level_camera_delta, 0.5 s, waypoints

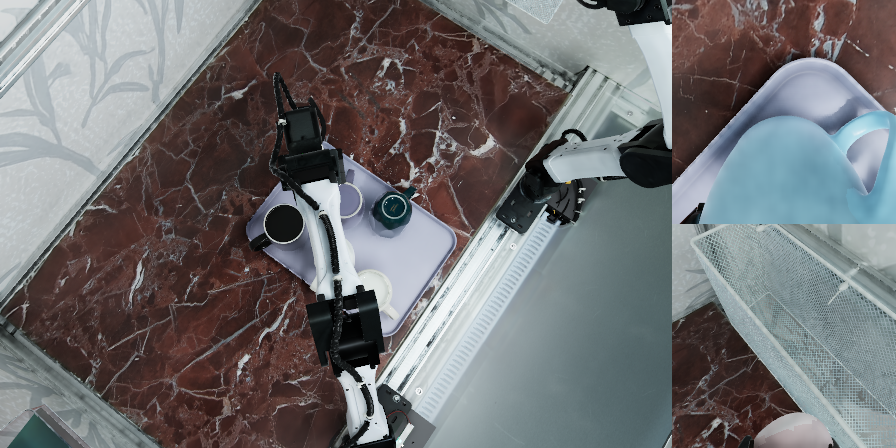R 273 621 553, -19 57 80, 97 -3 25, 31. L -55 960 308, -4 95 32, 99 -1 13, 75. Camera 1040, -1 98 20, 100 1 0

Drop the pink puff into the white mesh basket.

R489497510502499503493 L500500500501499500483
